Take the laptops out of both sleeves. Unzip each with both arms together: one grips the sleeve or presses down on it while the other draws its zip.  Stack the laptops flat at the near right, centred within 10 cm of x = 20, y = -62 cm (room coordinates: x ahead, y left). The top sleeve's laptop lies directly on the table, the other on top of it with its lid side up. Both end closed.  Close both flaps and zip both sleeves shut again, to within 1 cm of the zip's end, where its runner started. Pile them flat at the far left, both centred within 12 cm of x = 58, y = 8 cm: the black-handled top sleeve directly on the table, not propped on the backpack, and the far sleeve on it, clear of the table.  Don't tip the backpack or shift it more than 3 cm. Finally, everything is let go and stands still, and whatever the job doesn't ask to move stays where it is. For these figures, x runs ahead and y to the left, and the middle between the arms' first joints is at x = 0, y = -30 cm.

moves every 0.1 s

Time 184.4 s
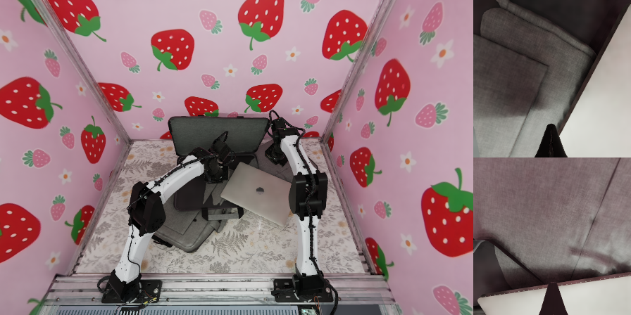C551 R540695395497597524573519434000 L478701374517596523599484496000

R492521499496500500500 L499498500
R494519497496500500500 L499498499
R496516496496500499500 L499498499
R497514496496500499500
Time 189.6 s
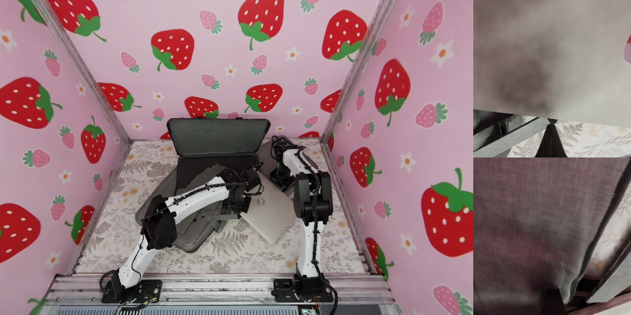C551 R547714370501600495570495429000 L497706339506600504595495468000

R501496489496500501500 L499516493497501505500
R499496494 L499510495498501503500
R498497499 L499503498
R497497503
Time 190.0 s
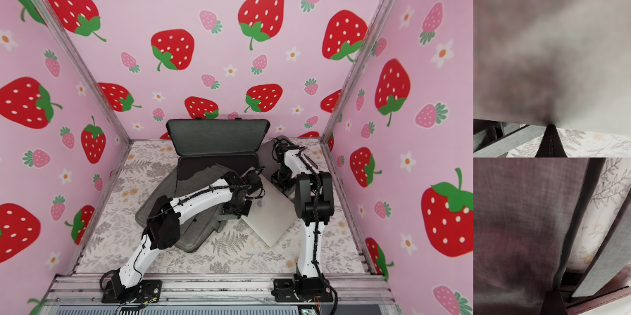C551 R548713366502599490569492428000 L497709337503600501594498467000

R497497505
R498497506503500501500
R499497506503500501500
R499497506
R499497505
R499497505
R499497505
R499498505
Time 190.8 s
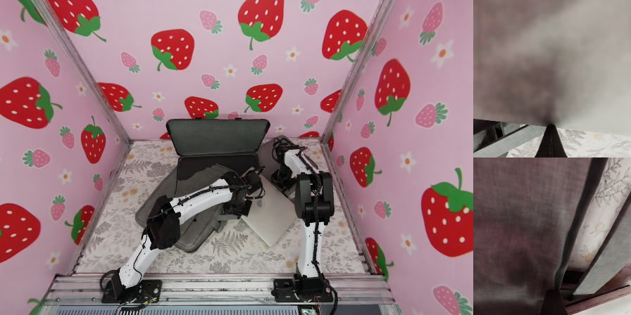C551 R547713366500600491569493428000 L497709337503600501594498467000

R500499504
R501499504
R501500503
R501499502
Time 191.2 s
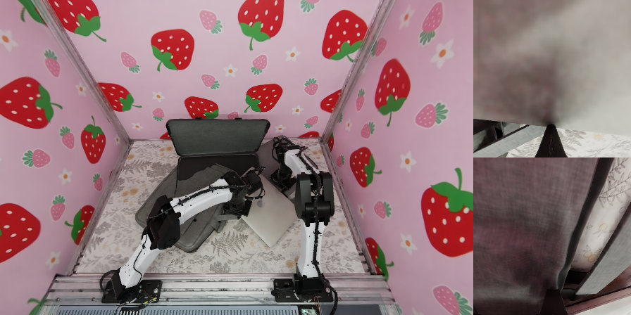C551 R547713367500600492569494428000 L497709337503600501594498467000

R501499502
hold
hold
L499498485500502501500
L499497470500505501500
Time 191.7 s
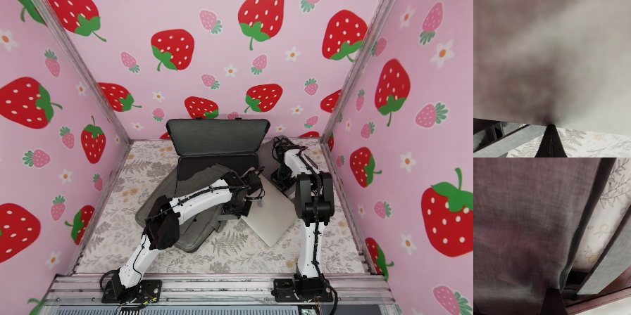C551 R547713367500600492569495428000 L496710335502600501594498466000

L500496466500505501500
L507490470502512498500
L512483479504517495500
L514482485504521494500
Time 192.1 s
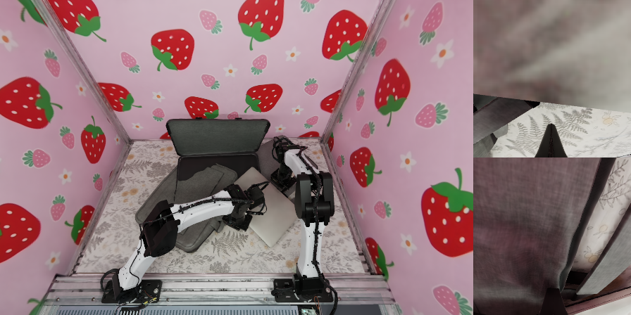C551 R547713368500600492569495428000 L496713324498600498589501454000

L515486487504525495500
L518490488503527496500
L519493488503528497500
L523495489502528497500
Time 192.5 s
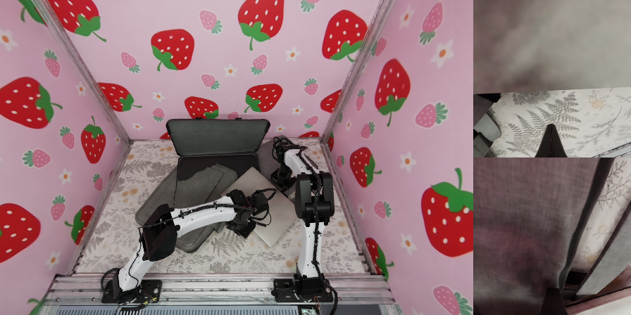C551 R547713368500600492569494428000 L500712319500600499574500433000

L526498490502528497500
L529504490502528498500
L527511487501529501500
L527513486501526501500
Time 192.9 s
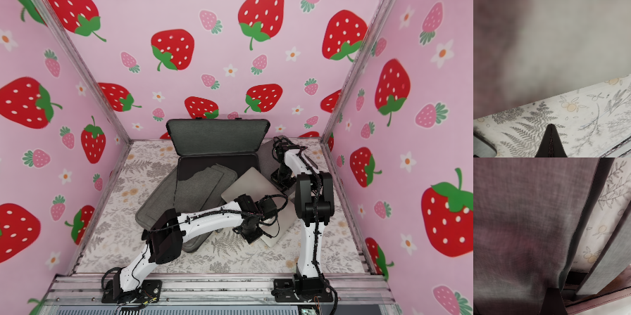C551 R547713368500600492569494428000 L508713315502600501553499415000

L524511486501522500500
L520508488501518499500
L518506491501512498500
L518505495502507497500
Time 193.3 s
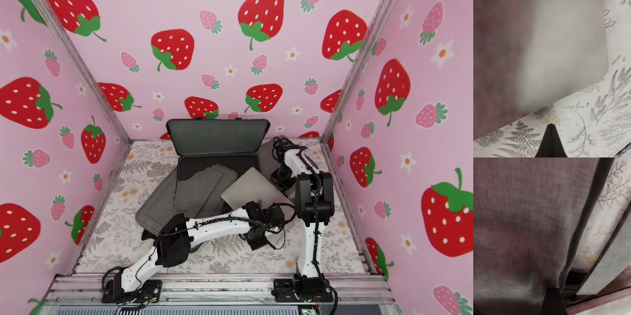C551 R547713368500600492569494428000 L513717311502600501537500407000

L517505497502504496500
L517505498502503496500
L517504499502502496500
L516505499501502496500
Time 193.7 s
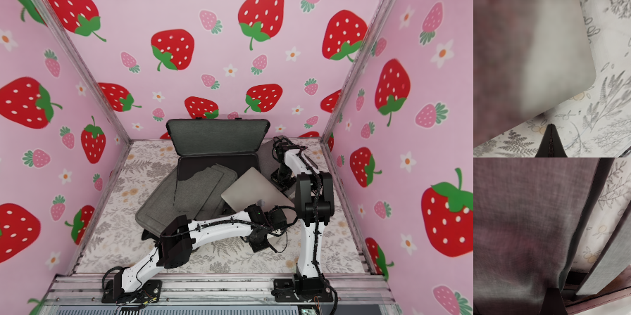C551 R547713368500600492569494428000 L515718310504600501535500406000

L517505498501502496500
L516503499502502496500
L514502499501501496500
L512500500501501497500
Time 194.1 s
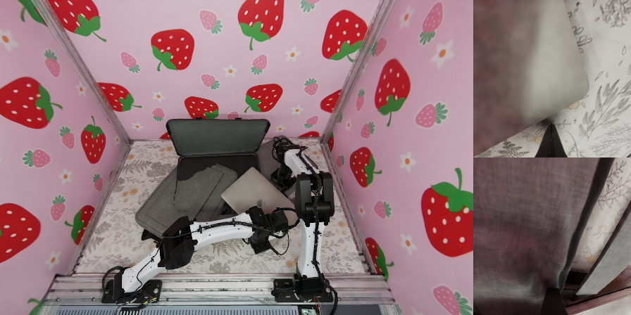C551 R547713368500600492569494428000 L517719309505600502533500406000

L510500501
L509500501
L508500501
L506500500
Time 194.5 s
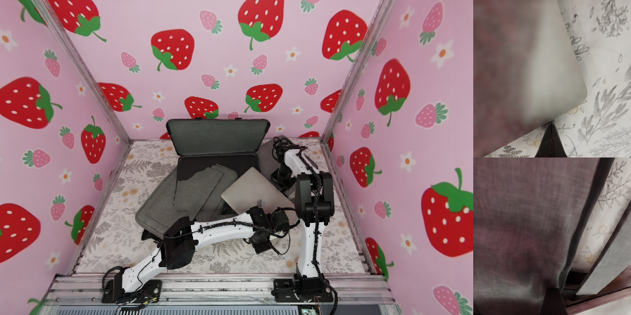C551 R547713368500600492569494428000 L518719309506600502533500406000

L504500499
L503500499
hold
hold
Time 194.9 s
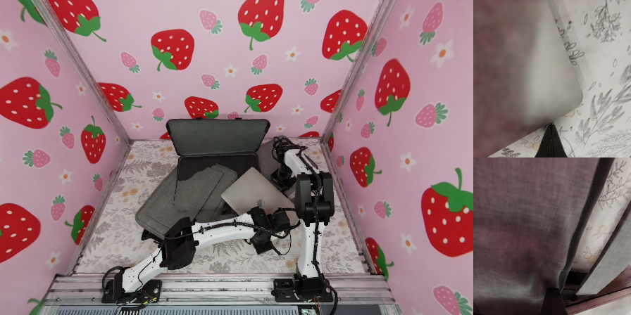C551 R547713368500600492569494428000 L519719309507600502533500405000

hold
hold
R499500499506498500500 L502500503501499498500
R498500499512495501500 L505500505501499496500
R496501500510489501500 L513500502502500493500
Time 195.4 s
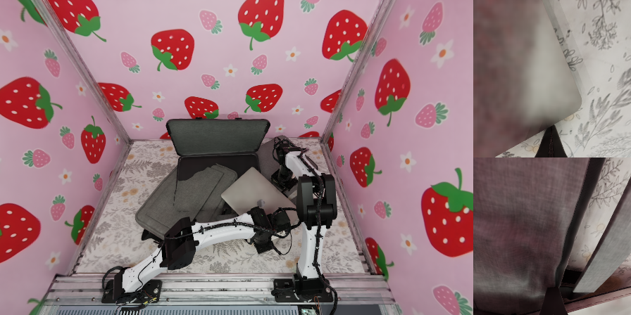C551 R547711366500600498571498429000 L521720310509600503533500405000

R494502506507483501500 L518500498503501492500
R491506510504479500500 L525499497504502490500
R489509507501476500500 L530497496504503487500
R487509505500475499500 L532498498505502486500
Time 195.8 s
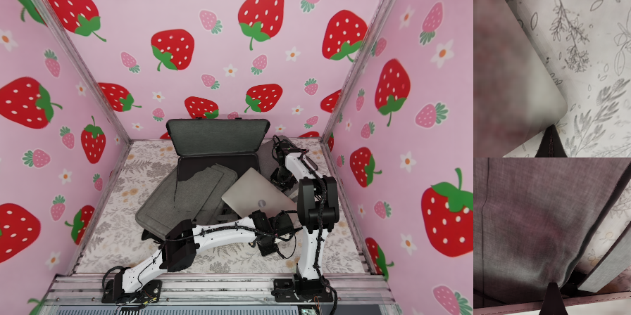C551 R546710368500600504582502443000 L527720308518598505530500405000

R487509506499474499500 L532499500505502485500
R486511504498474499500 L532499503504501486500
R489513502497481500500 L523498504503500489500
R493516498496488500500 L516498505502500493500
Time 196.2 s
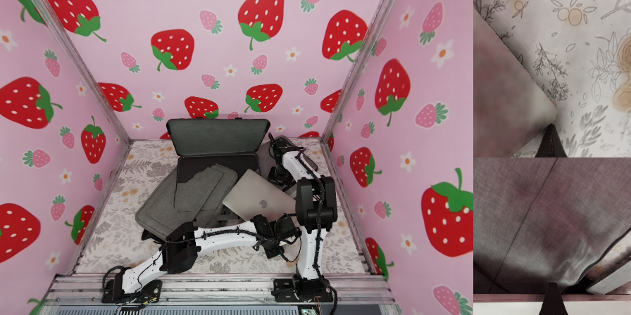C551 R543708371500600507592503461000 L534720307528596508528500404000

R495517496495493500500 L509499504502499495500
R495517496495495500500 L506500504501499497500
R495517496495496500500 L505500504501499497500
R496517495495497500500 L504500504
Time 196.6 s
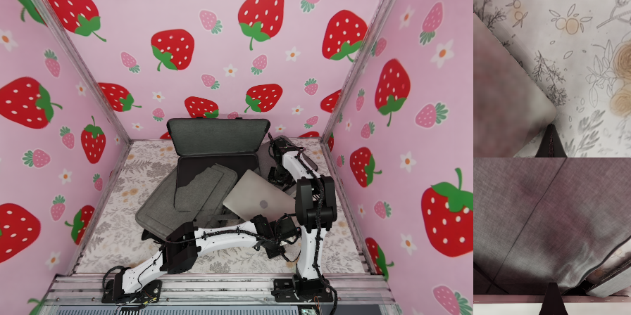C551 R543709371501600507593502464000 L536719307530595508528500404000

R496515495495498501500 L504500504
R496511494496499501500 L502501503
R495507493496499501500 L500502501
R496505493497499501500 L499502502
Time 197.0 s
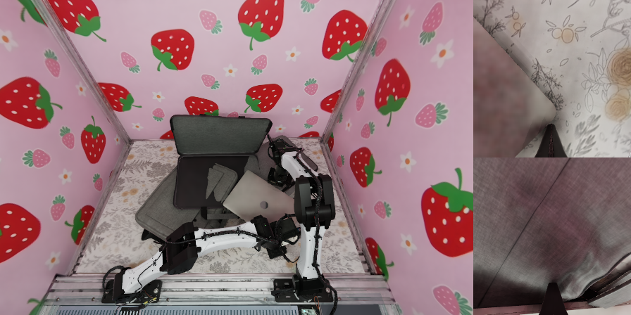C551 R543711372501600506594501465000 L537719307532594508527499404000

R496504493497500501500 L498502502
R497504493497500501500 L496502502
R497504493497500501500 L496503502
R498503493497500501500 L496502502
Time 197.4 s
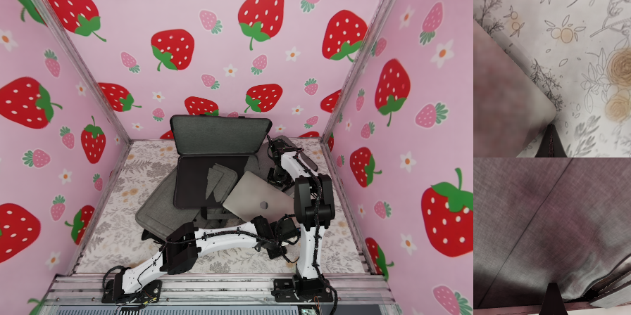C551 R543712372501600505594501466000 L537720307532594508527499404000

R498503493497500501500 L497501502
R500503494 L499498502
R500502495 L499498502
R500502495 L499498502
